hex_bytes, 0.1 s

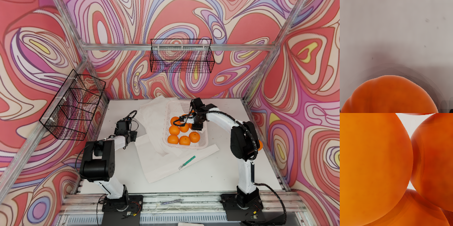R 162 808 566, -11 95 31, 8 -30 95, 67. L -298 844 515, -26 74 62, 94 33 0, 89. Camera 881, 0 77 63, 100 0 0

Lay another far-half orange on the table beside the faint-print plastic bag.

8027F97CF7F88028055BD8077FC7E28027E67FD099
